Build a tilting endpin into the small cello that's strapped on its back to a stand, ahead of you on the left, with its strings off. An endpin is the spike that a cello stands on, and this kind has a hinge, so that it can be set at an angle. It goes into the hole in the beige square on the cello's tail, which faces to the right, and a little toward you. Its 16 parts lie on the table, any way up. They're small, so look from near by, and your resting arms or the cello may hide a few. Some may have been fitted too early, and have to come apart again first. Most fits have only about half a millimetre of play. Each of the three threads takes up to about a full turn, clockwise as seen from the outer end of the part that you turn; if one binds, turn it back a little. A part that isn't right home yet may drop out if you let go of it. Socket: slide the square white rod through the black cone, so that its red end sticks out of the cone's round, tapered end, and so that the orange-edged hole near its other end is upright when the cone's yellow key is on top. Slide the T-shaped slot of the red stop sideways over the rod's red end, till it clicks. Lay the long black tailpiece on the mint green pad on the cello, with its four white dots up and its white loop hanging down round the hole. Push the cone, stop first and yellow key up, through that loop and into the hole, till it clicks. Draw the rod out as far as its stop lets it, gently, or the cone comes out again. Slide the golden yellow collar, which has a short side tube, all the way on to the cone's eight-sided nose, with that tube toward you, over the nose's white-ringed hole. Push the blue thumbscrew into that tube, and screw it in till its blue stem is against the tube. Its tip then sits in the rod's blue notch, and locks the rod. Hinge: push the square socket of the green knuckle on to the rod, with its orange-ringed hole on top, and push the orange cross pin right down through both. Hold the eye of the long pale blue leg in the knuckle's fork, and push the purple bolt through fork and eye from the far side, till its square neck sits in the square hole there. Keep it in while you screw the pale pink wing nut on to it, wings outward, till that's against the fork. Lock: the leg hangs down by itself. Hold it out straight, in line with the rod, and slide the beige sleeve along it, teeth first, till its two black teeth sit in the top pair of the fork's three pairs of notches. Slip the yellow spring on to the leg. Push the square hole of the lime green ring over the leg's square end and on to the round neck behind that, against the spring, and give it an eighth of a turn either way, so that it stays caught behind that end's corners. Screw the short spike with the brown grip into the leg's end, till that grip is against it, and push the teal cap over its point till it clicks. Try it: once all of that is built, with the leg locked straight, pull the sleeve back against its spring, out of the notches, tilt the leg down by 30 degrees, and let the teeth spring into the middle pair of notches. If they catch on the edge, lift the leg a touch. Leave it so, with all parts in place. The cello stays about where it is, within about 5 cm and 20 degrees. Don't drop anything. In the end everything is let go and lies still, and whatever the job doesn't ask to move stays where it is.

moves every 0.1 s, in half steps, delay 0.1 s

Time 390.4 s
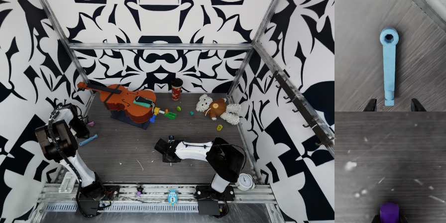C553 R509729329498596527600501501015 L375719359500600501440499580032

R501494501
hold
R503502500
R500506500
R500508500
R501512499
R501514499
R497516500
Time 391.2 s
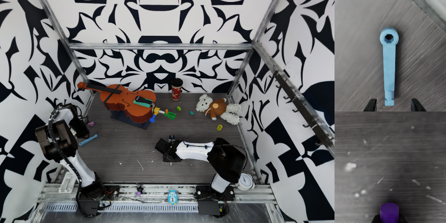C553 R510729329498596528600502501015 L375719359500600501440499580032

R496514502
R496512502
R496512502
R497510500
R497510500
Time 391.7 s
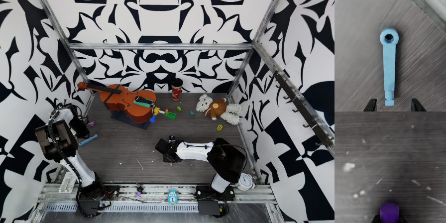C553 R510729329498596528600502501015 L375719359500600501440499580032

R497510500
R497510500
R499510499
R500500500500500500490
hold
R500498500
R501496499
R501494499
R500494497
R501492496
R500492497
R501492499500500500521
R501492499500500500521
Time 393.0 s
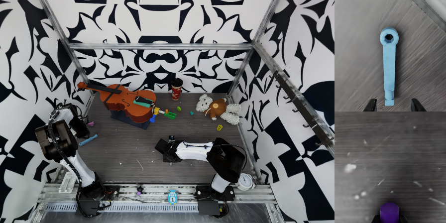C553 R509730330497596528600503501016 L375719359500600501440499580032

R501492499500500500518
R500492497
R500492497
R500492500
R499492501
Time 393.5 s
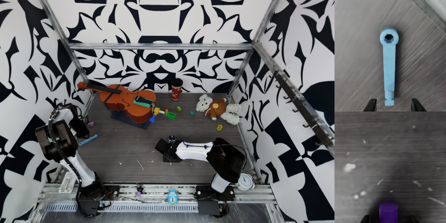C553 R510730329498596528600502501035 L375719359500600501440499580032

R497492503
R497464494
R497436489
R497420492494500500500
R500420494486500498500
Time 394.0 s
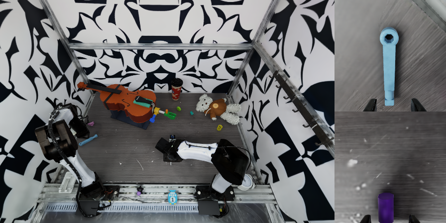C553 R510724329497596528600503501035 L375719359500600501440499580032

R506448503467500492500
R513474504451498488500
R514506499453496490500
R512530484460492491500
R510538471466490493500
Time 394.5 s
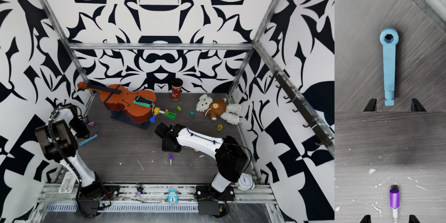C553 R509712335498599517600503497035 L375719359500600501440499580032

R502534477473492497500
R495532488479494500500
R494526495483496501500
R491520495486496501500
R491514495487496502500
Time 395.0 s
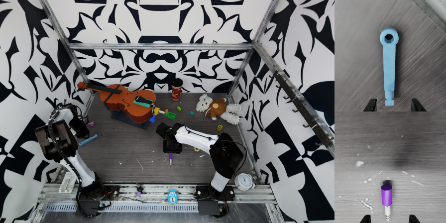C553 R511716333500600506600500499035 L375719359500600501440499580032

R491512495490498502500
R495512493490498502500
R495514493492498500500
R495512493493498499500
R496508496
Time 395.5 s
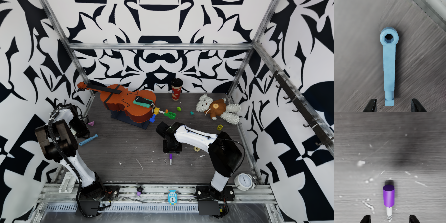C553 R510717332499600503600501500035 L375719359500600501440499580032

R497502497
hold
hold
hold
R500518497 L500518497
R498534496500498500500 L501534496
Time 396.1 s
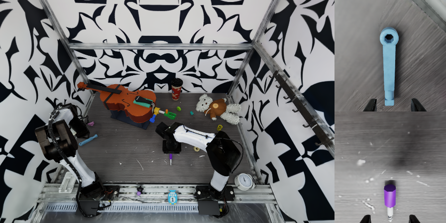C553 R509718332499600501600501500035 L375719359500600501440499580032

R498538496 L501538493
R500546494 L504542490
R498542496 L503540494
R496538496 L503540494
R496534496 L503540494
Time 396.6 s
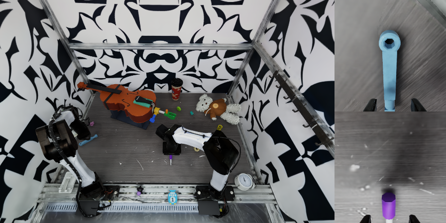C553 R510723332500600500600500500035 L375723359499600502440498580032

R496526496 L502534491
R496524496 L502536491494500497500
R497526494 L504540490493500496500
R500530494 L505544488493500496500
R501532493 L506546487493500496500
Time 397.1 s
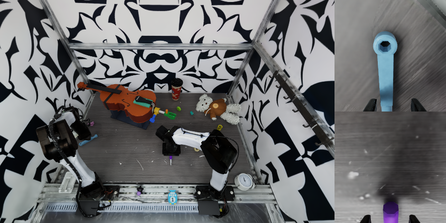C553 R509726332499600501600501500035 L375725359498600504440496580032

R501524493 L506538487493500496500
R500518494 L504532490493500496500
R500514494 L504528490493500496500
R500512494 L505526488493500496500
R501512493 L505524488493500496500
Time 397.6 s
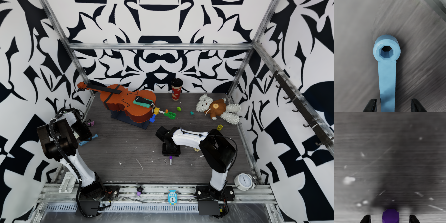C553 R509728332499600501600501500035 L375727359499600504440496580032

R502512491 L505524488493500496500
R501510493499498499465 L505522488494500497468
R501508496499500499465 L504514490497500497468
R499504499500500500486 L501506496499500499487
R499502499500500500486 L501506496499500499488
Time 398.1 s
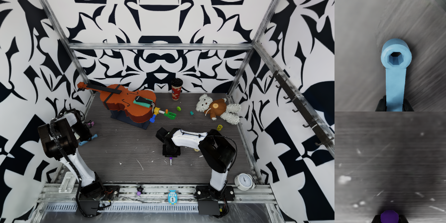C553 R509729331500600501600500501015 L376730358500600501440499580013

R500502500500500500486 L501506496499500499488
L501506496499500499488
L501506496
L501506496
L501506496
L501506496
L501506496
L501506496
L501506496
L501506496
R501470499 L503470497
R503438500 L503434500500502500490
R513398509500492508490 L521392492503510503490
R519360520502484518490 L535354491509518508490
R533350527509474529490 L555338474514528515490
R544356529512466532490 L573342461514536518490
R546382520513460530490 L581370449511542521490
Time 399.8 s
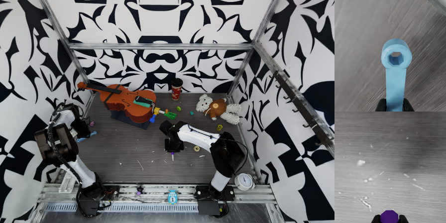C553 R512714334492600501599508507015 L381712357497600505446494584013

R541398518514454529490 L580398438508544521490
R528408525521452530490 L575428441507546522490
R517410535526452531490 L565440451508546524490
R509412546533454532490 L556450465511546526490
R504414555537454531490 L551456473513544528490
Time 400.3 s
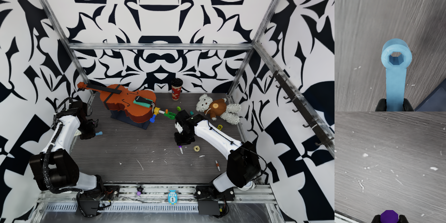C553 R521702339476597504593521529015 L398696348489598516475482595013

R502416564541456529490 L547462481517544529490
R498414571547456529490 L546464488518544527490
R498412579551456527490 L544464494521542527490
R500414584554458527490 L541462502526542528490
R502416588556458524490 L540464506528542528490
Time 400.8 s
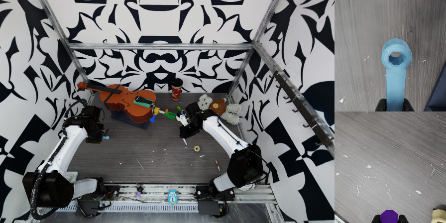C553 R524694350462592513581526553015 L410692343482595527508475596013

R503420589556460521490 L540464509528542528490
R506424592558460517490 L539464514530542527490
R509424594557462514490 L541464518533540527490
R502434569546470512490 L542464519534540525490
R495440544534480510490 L545462522535540526490
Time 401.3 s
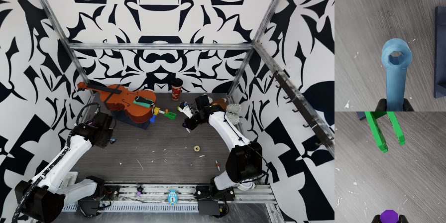C553 R528688364451584526566516573015 L420691343480588542541468586013

R490448523525486509490 L547460526537538525490
R492452517520492507490 L550460529537538525490
R492452517519494509490 L552460528539538522490
R494452516516496509490 L555458531541538521490
R495456514515498508490 L561456531544536520490
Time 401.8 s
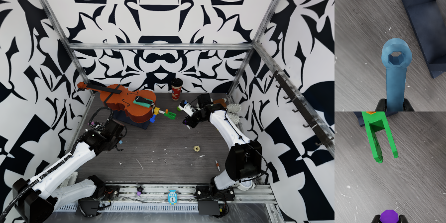C553 R527686367448581529561512578015 L432691344483579559568467565013

R498466509512498505490 L566454535545536519490
R500480503507500504490 L571454537545536519490
R504488498 L573454539546534517490
R501492499 L580456540546534517490
L584458538548534516490
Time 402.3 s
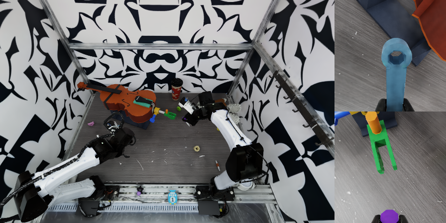C553 R527681369445577532560509580015 L445691347492566575588469537013

L590460535546532515490
R501504499 L595460535547530510490
R501504499 L579456531541522505490
R501504499 L579460526541518502490
R501504499 L583462521541518499490
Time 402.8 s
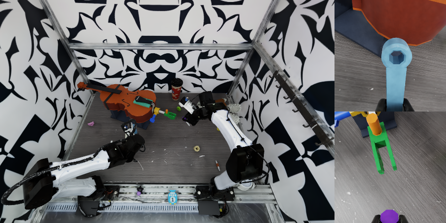C553 R527681369445577533560509580015 L461694350502552586597478510013

R501504499 L589470515540518501490
R501504499 L590478508538518499490
R501504499 L589478505539516495490
R501504499 L589482500541516494490
R501504499 L568470502533510490490
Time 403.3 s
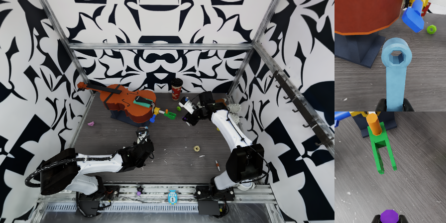C553 R527681369445577533560509580015 L476700350512540591599488492013

R501504499 L566470498533510487490
R501504499 L571470496533510484490
R501504499 L579490487535514488490
L563486490528510490490
L564476504529510486490
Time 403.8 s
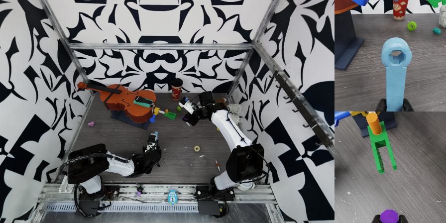C553 R527681369445577533560509580015 L489708348520529593598496480013

L573468517530510481490
L589480524532512483490
L576468520525510482490
L573450536524510479490
L571442553524510476490
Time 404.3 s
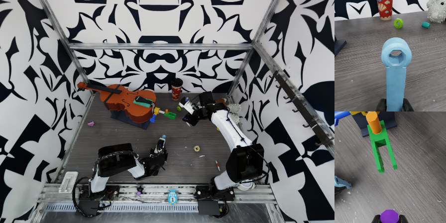C553 R527681369445577533560509580015 L498716350525521594596503473013

L580454570523512480490
L560464556519510485490
L555464558518510486490
L557460559519512488490
L560462571519512488490
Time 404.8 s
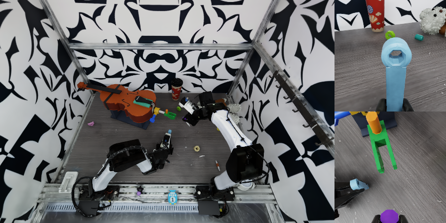C553 R527681369445577533560509580015 L508716360529513595596503471013

L544464553516510488490
L539464543516510488490
L537462536516510488490
L537460539515510486490
L530462538514508488490
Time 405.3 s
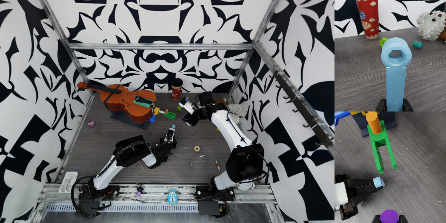C553 R527681369445577533560509580015 L513717370531508595595505468013

L525462526511506488490
L522458520511506488490
L519456517509506490490
L517454520509506490490
L515452525509504490490
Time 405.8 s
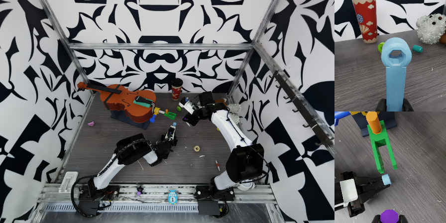C553 R527681369445577533560509580015 L514716374533507594594505467013

L515450525509504490490
L517448523509504490490
L518450516509506490490
L518452510511506488490
L519450509509506487490
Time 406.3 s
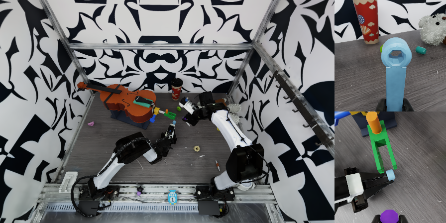C553 R527681369445577533560509580015 L514716377533507594594506467013

L517450508509504487490
L517450508509504487490
L515454508509502487490
L509460505507502490490
L503468503507500493490
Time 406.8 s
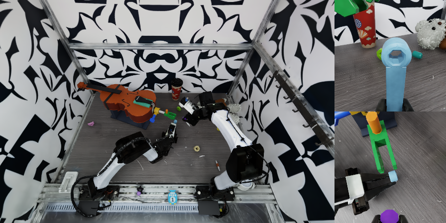C553 R527681369445577533560509580015 L516714378535505594594504465013

L501476501505500494490
L500478500504500496490
L500482500
L500488500
hold
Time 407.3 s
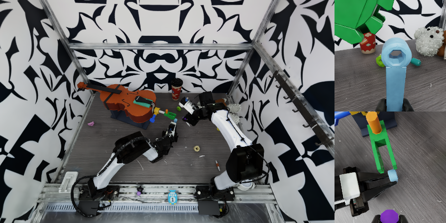C553 R527681369445577533560509580015 L516710378535502594594502465013

L500506500
L500508500
L500508500
L500508500
L500508500
L500508500
L500508500
L500508500
L500508500
L500508500
L500508500
L500506500
L494504503503504503490
L489502503506508503490
L489502503506508503490
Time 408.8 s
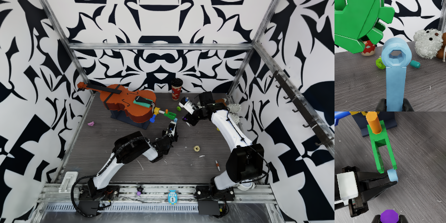C553 R527681369445577533560509580015 L516709379536501593593503464013

L490504499504506501490
L495504493
L498506490
L495506490
L495504493
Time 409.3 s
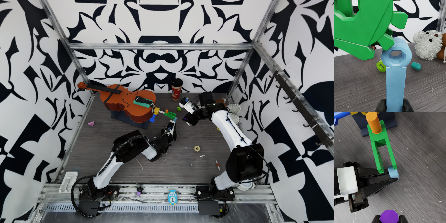C553 R527681369445577533560509580015 L515709379538499593592504462013

L498502496
hold
L499500499
hold
hold
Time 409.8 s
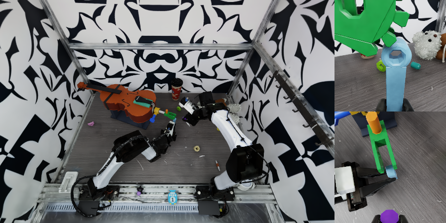C553 R527681369445577533560509580015 L515709379538499592592504462013

hold
L500498500
hold
L499498501
hold
L499496501
L499494501
L496494502
L494488503
L490482505
L492478506
L490470508
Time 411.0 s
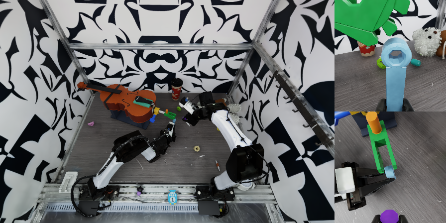C553 R527681369445577533560509580015 L514710378539500592592505461013

L489464509
L490466508
L491466510
L488466511
L488468511
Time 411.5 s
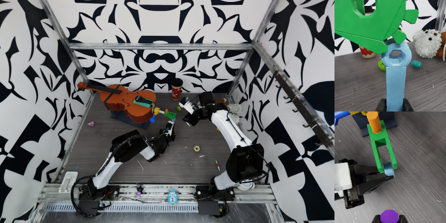C553 R527681369445577533560509580015 L513708379539500592592505461013

L488464511
L489464509
L492468506
L489468506
L489468506
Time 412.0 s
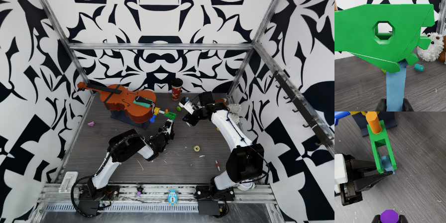C553 R527681369445577533560509580015 L511705380539500592592504461013

L489472506
L492474506
L495476506
L496480504
L496480504
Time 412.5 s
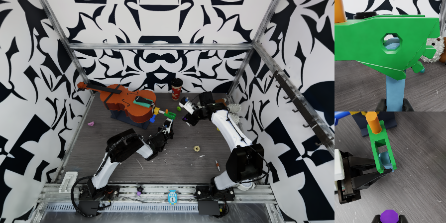C553 R527681369445577533560509580015 L510704380539500592592505461013

L496480504
L496482504
L497490503
hold
hold
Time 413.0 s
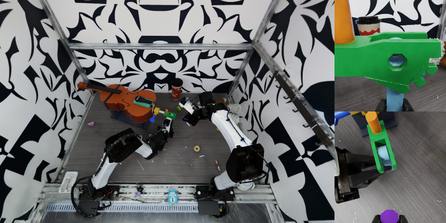C553 R527681369445577533560509580015 L510701380538499592592504462013

hold
hold
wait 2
R494476522492512506490
R489454542482524514490
R486438560474532520490
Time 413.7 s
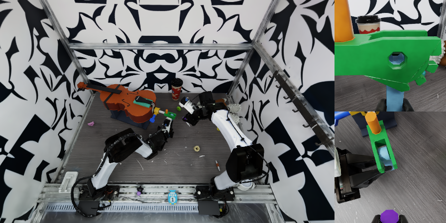C553 R527680370445577533562511578015 L510701380538499592592504462013

R485440565469536523490
R486460552460538526490
R484470545456538528490
R484480539455538529490
R482484541456538531490
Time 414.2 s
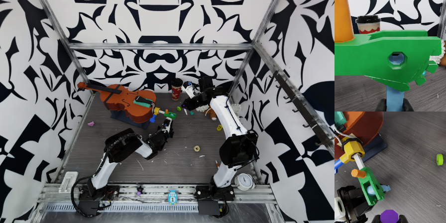C553 R525667383444575535575528560015 L510701380538499592592504462013

R484494539456538531490
R482502541456538531490
R484514542456538531490
R484522545458538529490
R484536548458536529490
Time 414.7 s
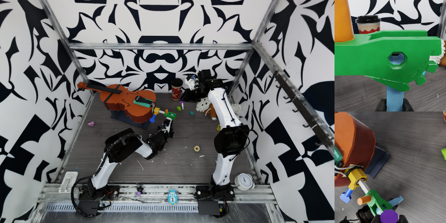C553 R523666392441574533580550532015 L510701380538499592592504462013

R484546550459536530490
R484562550459536530490
R483570552463536529490
R484552542476526524490
R480556531477524522490
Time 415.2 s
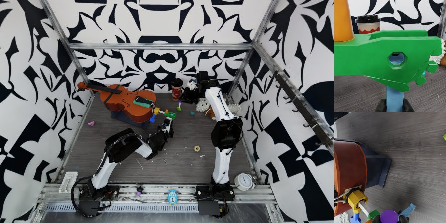C553 R522675400438573529576565499015 L510701380538499592592504462013

R477552525478522521490
R474552523478520521490
R474538511487514518490
R475530501492510515490
R475522491495506512490
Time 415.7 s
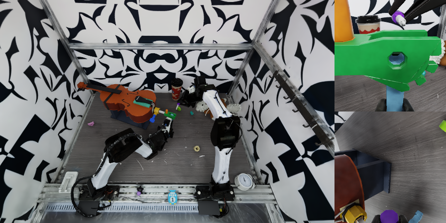C553 R520685401436572528569569479015 L510701380538499592592504462013

R474496490502502510490
R473474491508500510490
R474464490510500509490
R475470489509500508490
R477478487506500508490
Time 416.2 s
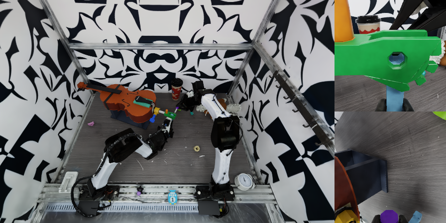C553 R519690399436572527566570473015 L510701380538499592592504462013

R478482494507498507490
R481482497506498505490
R483478501509496505490
R485476502509496505490
R484478499507496504490
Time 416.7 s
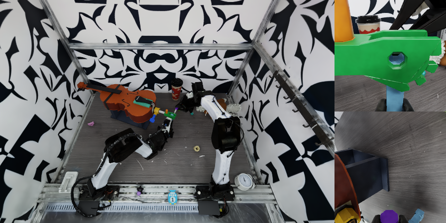C553 R518690397435571527565570472015 L510701380538499592592504462013

R484478499507496504490
R487480499506496505490
R492484500504498504490
R496490502
hold
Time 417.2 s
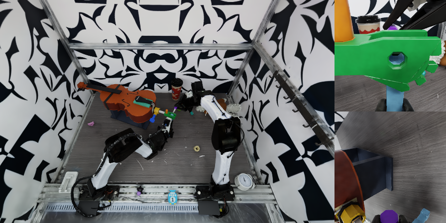C553 R516688397434569528565572475015 L510701380538499592592504462013

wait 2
R497498497
R494496495500498500490
R495496493
R497496492
R498496493
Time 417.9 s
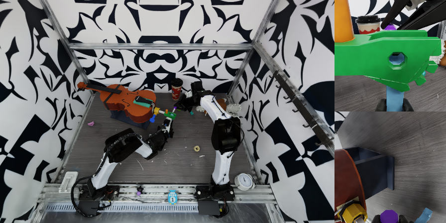C553 R515687397433569528564573475015 L510701380538499592592504462013

R498500493
R500504494
R501506493
R503506494
R501506496
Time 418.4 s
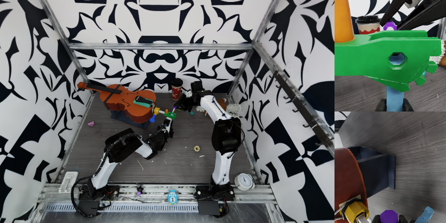C553 R515687396433569528564573476015 L510701380538499592592504462013

R501504496
hold
hold
R499500499
hold
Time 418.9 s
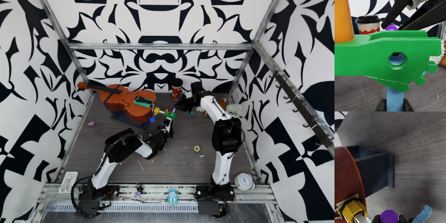C553 R515687395433569527564573476015 L510701380538499592592504462013

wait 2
R501500499
hold
R500500497
R500500497
R498502496
